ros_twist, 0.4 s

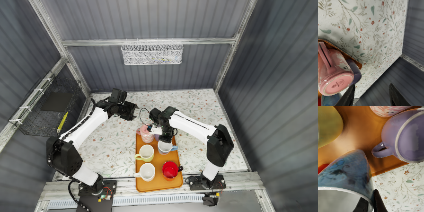R 211 -93 136, 0 -4 -100, 93 -38 1, 6. L 366 90 209, 41 -49 -77, 74 -32 60, 48. Camera -142 -37 874, 64 -2 -77, -4 -100 -1

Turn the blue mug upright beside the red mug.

right_twist: {linear: {x: -0.003, y: 0.001, z: 0.001}, angular: {x: 0.02, y: 0.00, z: 0.00}}
right_gripper: {position: 0.000}
left_twist: {linear: {x: 0.000, y: 0.000, z: 0.000}, angular: {x: 0.00, y: 0.00, z: 0.00}}
left_gripper: {position: 0.047}
